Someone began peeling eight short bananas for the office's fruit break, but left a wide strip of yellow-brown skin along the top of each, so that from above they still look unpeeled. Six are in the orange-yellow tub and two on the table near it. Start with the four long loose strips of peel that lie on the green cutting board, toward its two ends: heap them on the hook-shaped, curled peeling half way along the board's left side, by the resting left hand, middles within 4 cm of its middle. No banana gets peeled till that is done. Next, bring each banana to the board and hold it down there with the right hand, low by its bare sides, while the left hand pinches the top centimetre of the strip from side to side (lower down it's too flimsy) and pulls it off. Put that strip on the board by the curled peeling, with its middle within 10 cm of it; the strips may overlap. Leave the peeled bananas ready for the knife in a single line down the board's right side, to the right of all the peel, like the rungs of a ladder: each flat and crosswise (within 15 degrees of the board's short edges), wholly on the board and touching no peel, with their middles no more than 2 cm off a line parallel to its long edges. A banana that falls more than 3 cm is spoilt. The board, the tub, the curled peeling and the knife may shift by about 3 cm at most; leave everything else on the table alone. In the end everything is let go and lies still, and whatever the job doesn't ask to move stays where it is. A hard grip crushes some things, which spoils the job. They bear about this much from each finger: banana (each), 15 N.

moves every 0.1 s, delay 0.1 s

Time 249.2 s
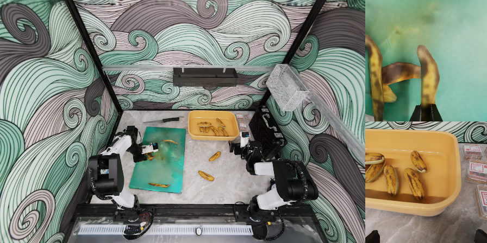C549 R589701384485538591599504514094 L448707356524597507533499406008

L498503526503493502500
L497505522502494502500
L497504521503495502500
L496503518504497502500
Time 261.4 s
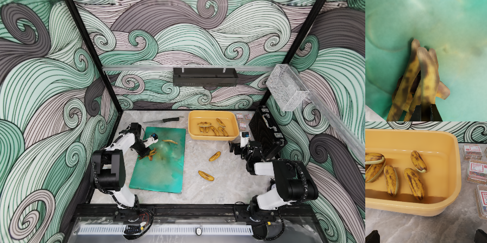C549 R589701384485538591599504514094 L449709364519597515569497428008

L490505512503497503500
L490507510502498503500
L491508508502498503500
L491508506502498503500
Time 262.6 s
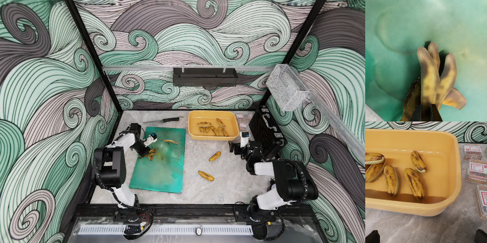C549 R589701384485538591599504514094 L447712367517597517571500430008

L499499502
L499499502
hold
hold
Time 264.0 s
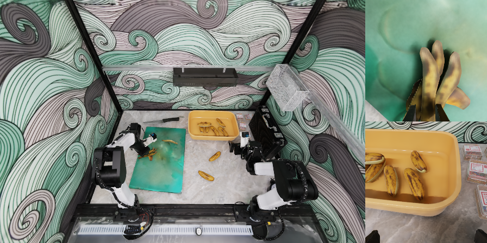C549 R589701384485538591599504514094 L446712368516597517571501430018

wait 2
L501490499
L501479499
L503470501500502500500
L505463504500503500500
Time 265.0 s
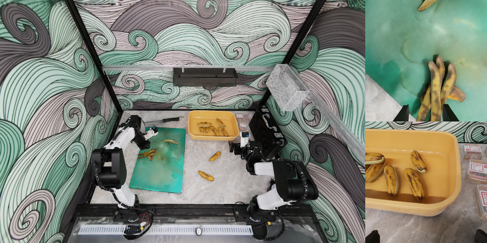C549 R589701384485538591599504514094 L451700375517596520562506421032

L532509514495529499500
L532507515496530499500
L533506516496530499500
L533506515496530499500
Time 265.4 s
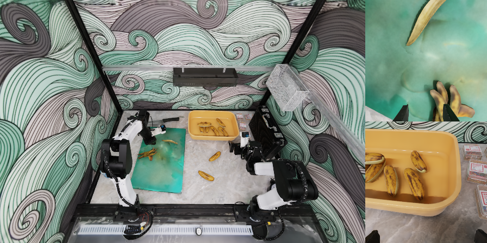C549 R589701384485538591599504514094 L460701383520597515538506408033

L533507514495530499500
L532508511495530499500
L522508503494522498500
L520508500494520498500
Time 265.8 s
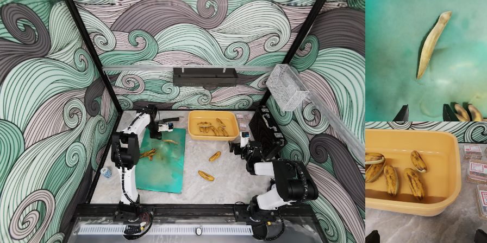C549 R589701384485538591599504514094 L469701392523597511511508401033

L518507498493518499500
L519507502494518499500
L518509498494516499500
L515510494493514499500
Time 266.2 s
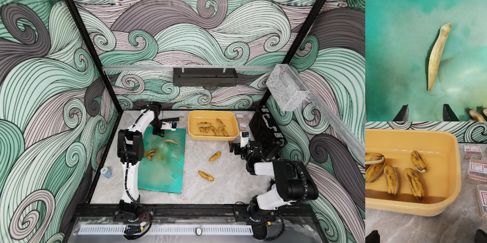C549 R589701384485538591599504514094 L473701396523597508496509400033

L512510493493511499500
L511509495493510498500
L512509495493509498500
L512509494493509499500
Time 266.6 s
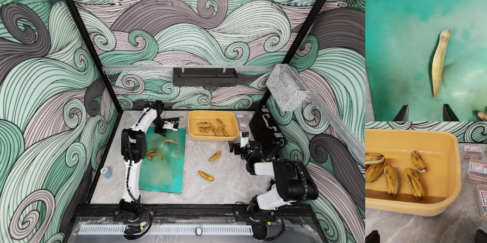C549 R589701384485538591599504514094 L475701398524597505487508401033

L512510494493509499500
L510510491493508499500
L507510490493506499500
L505510489493504499500
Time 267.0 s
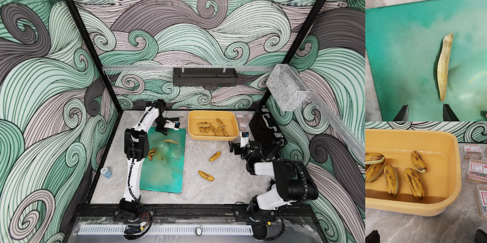C549 R589701384485538591599504514094 L477701399523597503481508402033

L505510490493503499500
L505510491494502498500
L505510491494502498500
L504509491494501499500
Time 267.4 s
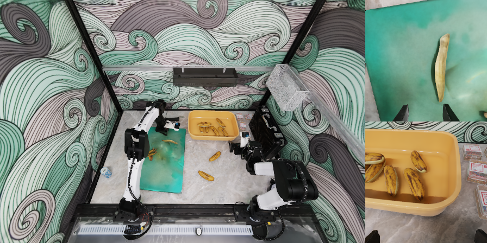C549 R589701384485538591599504514094 L477701398524597501480506402033

L503507493495501499500
L502504496
hold
L500496501
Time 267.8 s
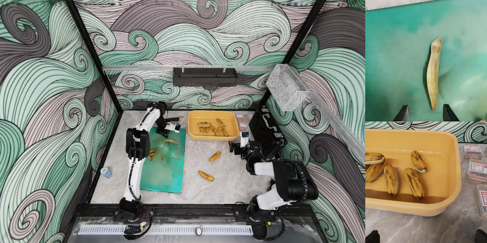C549 R589701384485538591599504514094 L478704396525597496479501402033

L500497502
L499498501
L499498501
L499498501
L499498501
L499498501
L499498501
L499498501
L499498501
L499498501
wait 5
L504506498
L507514495
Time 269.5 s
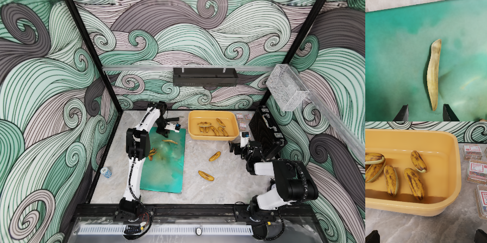C549 R589701384485538591599504514094 L478704396525597496479502402033

L509521492500501501500
L511521493
L511516497
L507511500
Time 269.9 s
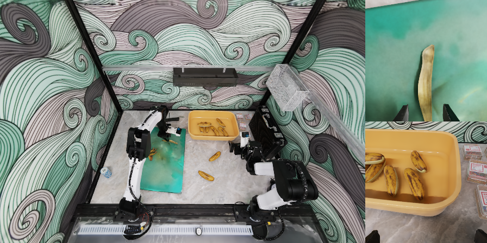C549 R589701384485538591599504514094 L481712392524597492477498403033

L504508502503499500500
L502505503503498500500
L502503502
L501506500
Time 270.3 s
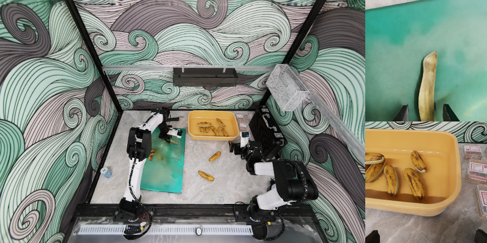C549 R589701384485538591599504514094 L482715393525597494477500403033

L501506500
L501508499
L501508498
L501506498
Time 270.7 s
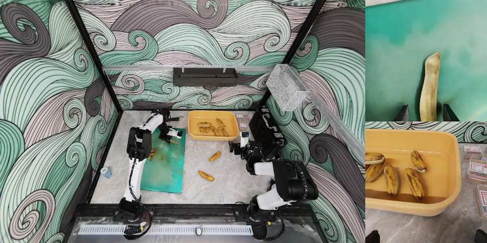C549 R589701384485538591599504514094 L482717393525597495477501403033

L501503499
L501502499
L501502498
L501502498
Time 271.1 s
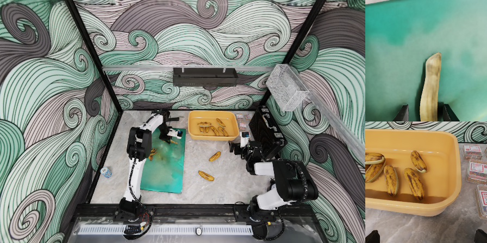C549 R589701384485538591599504514094 L482717393525597496477501403033

L501502498
hold
hold
hold
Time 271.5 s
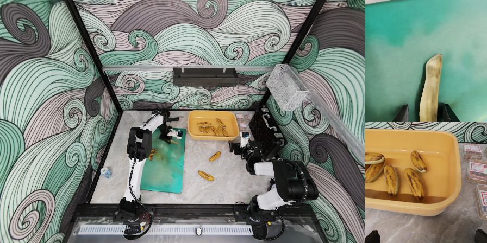C549 R589701384485538591599504514094 L482717393525597496478501402033

hold
hold
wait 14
L499500499500501500476
L499500499500501500476
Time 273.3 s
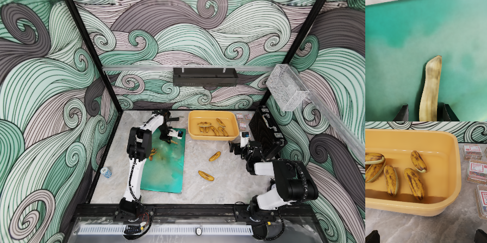C549 R589701384485538591599504514094 L482717393524597496478502402023

L499500499499500500486
L500500499499500500495
L500500499499500500495
L500500499499500500495
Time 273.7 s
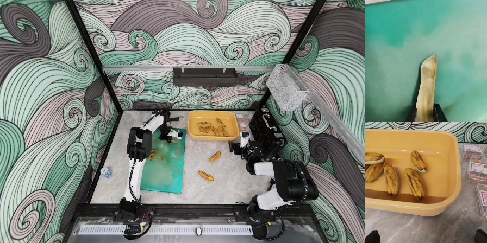C549 R589701384485538591599504514094 L482717393524597496478501402015

L500500499499500500504
hold
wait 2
L500500502
L501500503
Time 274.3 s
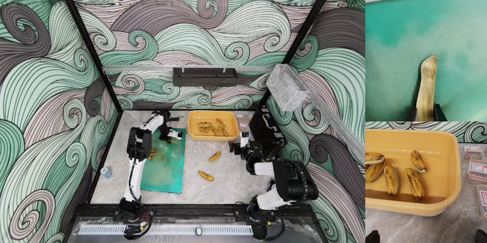C549 R589701384485538591599504514094 L482717392524597494478499402015

L501500505
L501500505
L501501504
L501503502
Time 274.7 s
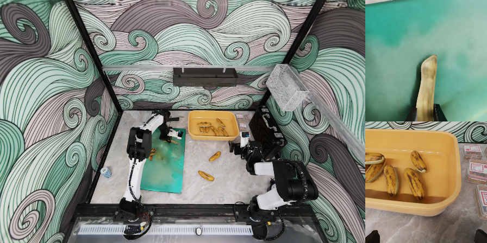C549 R589701384485538591599504514094 L482717392524597495478500402015

L500503502
L500503502
L500503502
L501503501
L501503500
L500502500
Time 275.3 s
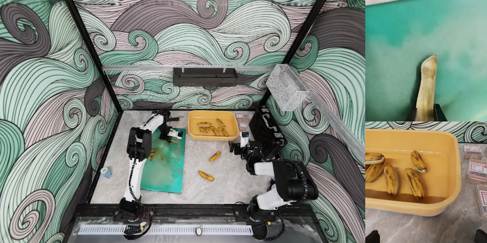C549 R589701384485538591599504514094 L482717393524597496478501402015

L500502499
hold
hold
hold
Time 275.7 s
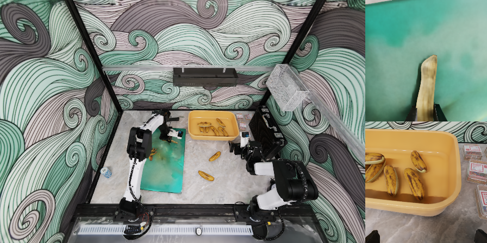C549 R589701384485538591599504514094 L482717393524597496478501402015

R498495499499504500460 L500490499
R495491497498507501460 L500480499
R488489493496514502465 L500466499500493500500
R485488490495520502486 L500455499500486500500
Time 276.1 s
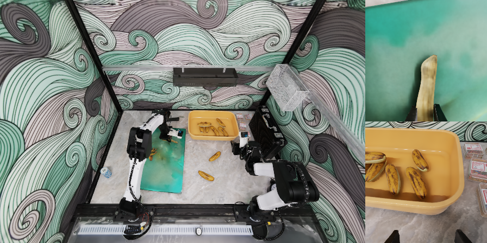C549 R586699383488539591599504512048 L482714394524597496478502402015

R492493492495519502492 L499460496499485500500
R494499489493524502500 L496453493500480500500
R491502485492528502500 L493445492501477500500
R483501481491530503500 L484447485502473500500
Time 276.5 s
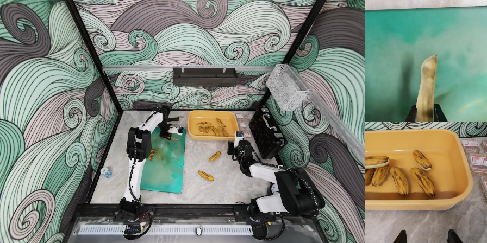C549 R577698380500544590600505497040 L482708393524597498494499400015

R486498480492533503500 L475455478502471500500
R495500480492536502500 L466470472501470500500
R498505479491536500500 L461480476503470501500
R505510480491529498500 L470485486504476501500
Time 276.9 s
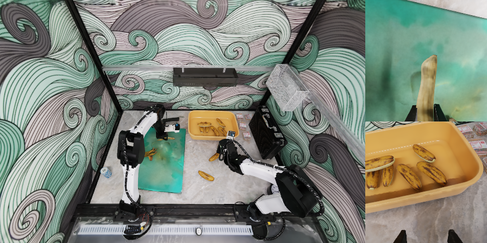C549 R566695376518551584596510473040 L474699383524597501519496402015

R506510478491528497500 L472486487506477501500
R504507476492529497500 L471486487506477500500
R501504479493524497500 L475487486506480500500
R499503477493524496500 L470485487506478500500
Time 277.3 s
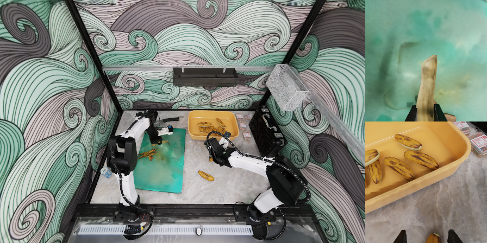C549 R560697373534558574587510452040 L465699376522597505539496408015

R501504473492526495500 L469486485507477501500
R501503477493522495500 L474488487506480501500
R501504475493523495500 L471489484505478501500
R505505473492525494500 L469491484505477501500
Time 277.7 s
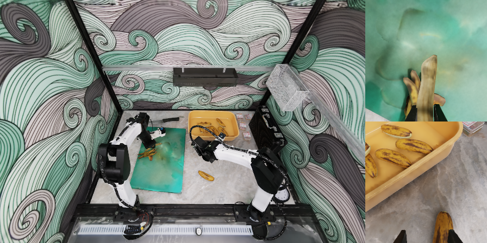C549 R555698370546563562576509435040 L457698371520597511556498417015

R505504478493520494500 L475493487504481501500
R504511477493517494500 L480498491505485502500
R506515475492515494500 L487504496505490502500
R504523480493511494500 L490511497504493501500
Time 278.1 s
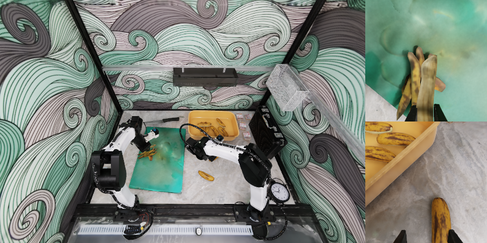C549 R552701366556566551563507422040 L451700366518597514568498426015

R505529484494507494500 L492513500505495501500
R509521486495504494500 L494513505506496501500
R510512489496503494500 L496515506506497501500
R509505491497501494500 L497515507506497501500
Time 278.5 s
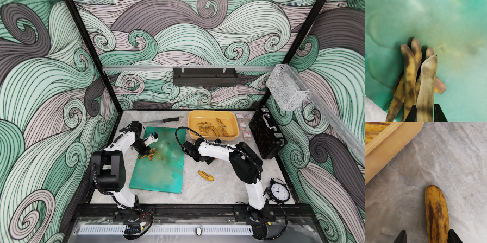C549 R551708364558567546558505419040 L450707363518598513569497428015

R509503492497501493500 L497517507505497501500
R509503491497500493500 L497512507504497501500
R509503491496500493500 L497506507503497501500
R509502492496500493500 L496500506503497501500
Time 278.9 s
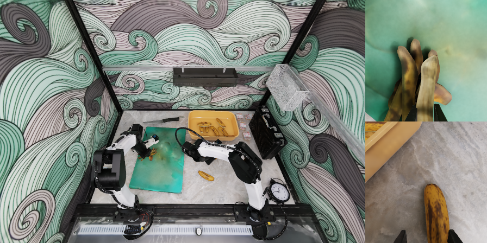C549 R551709364559567545558505418040 L450711364518597515569499428015

R508500494497500494500 L497498504503497501500
R507499497498500496500 L497498503502498501514
R504498499 L497498502502498501510
R502498500 L497499501502498501507
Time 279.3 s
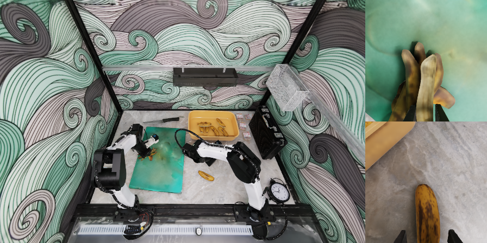C549 R553709362562566543558499418040 L450711365517597516570500428025

R501498501 L497499500
R500498501 L498498500
R500498502 L499496501
R500498501 L500495502
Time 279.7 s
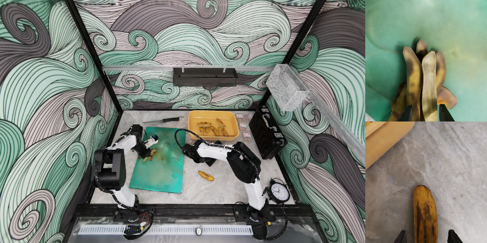C549 R554709362562565543558499418040 L449712365516597517571500430025

L500496501
L500497501
hold
L500493500
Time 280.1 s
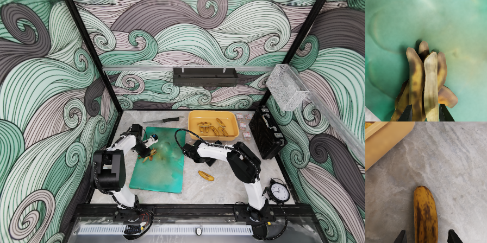C549 R554709362562565543558499418040 L449711365516597518571501430025

L500487500
L500481500
L500477501
L500478502
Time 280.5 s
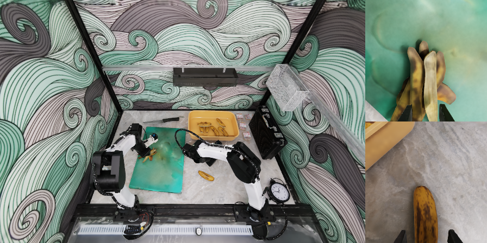C549 R554709362562565543558499418040 L449707366516597519571502430025

L500482500
L500486499
L500487498
L500487499
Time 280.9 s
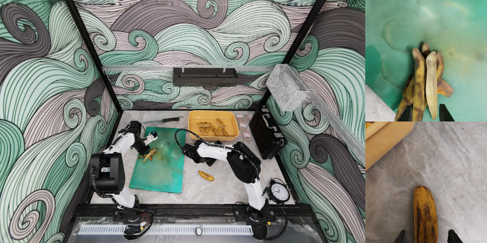C549 R554709362562565543558499418040 L449704366516597519571502430025

L500485500
L500487501
L500490501
L500493501
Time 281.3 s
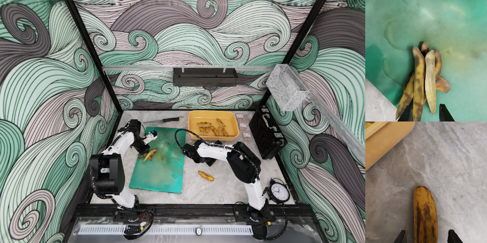C549 R554709362562565543558499418040 L449701365516597519571502430025

L500495501
L500495501
L500496502
L500497501
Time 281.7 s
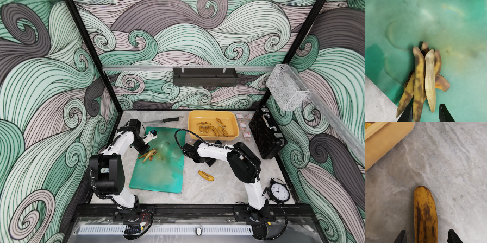C549 R554709362562565543558499418040 L449700366516597519571502430025

hold
hold
hold
hold
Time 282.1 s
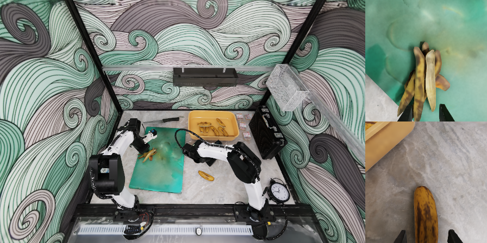C549 R553709362562565544558500418040 L449700366516597519571502430025

R499504500
R498506499
R499507499
R498509499
R498511498500499499500
R498511499
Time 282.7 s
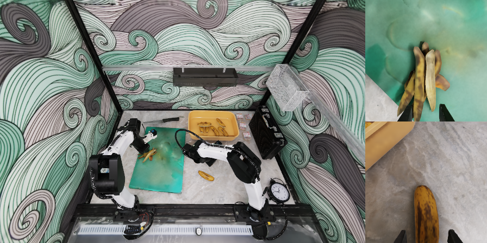C549 R553709362562565544558500418040 L449700366516597519571502430025

R499514498
R498514499
R499514499
R499515499
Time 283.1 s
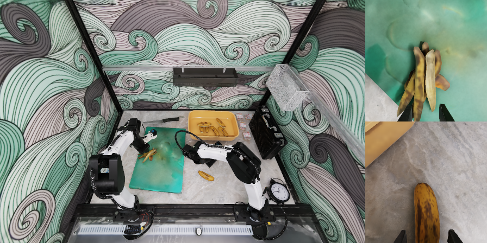C549 R553711362561566545558502419040 L449700366516597519571502430025

R500518499
R500518499498500497500
R500519499498500497500
R500520499498500497500
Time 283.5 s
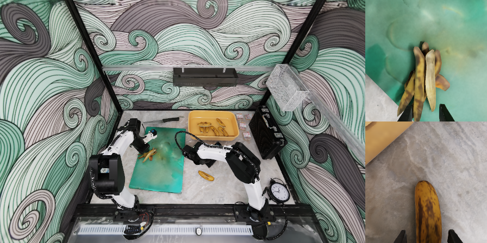C549 R553713362561566545558502419040 L449700366516597519571502430025

R501518498
R501519498498500497500
R501520498498500497500
R501519498
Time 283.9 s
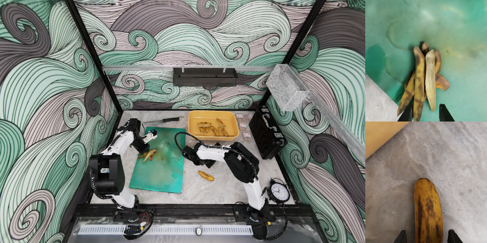C549 R553715362560566545558502419040 L449700366516597519571502430025

R501516498498500497500
R501513498
R501512498
R501512498
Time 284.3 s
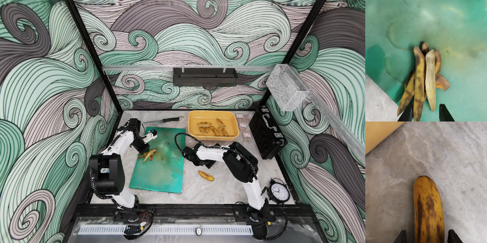C549 R553716362561566545558502419040 L449700366516597519571502430025

R501512498
R501510498
R500505499
hold
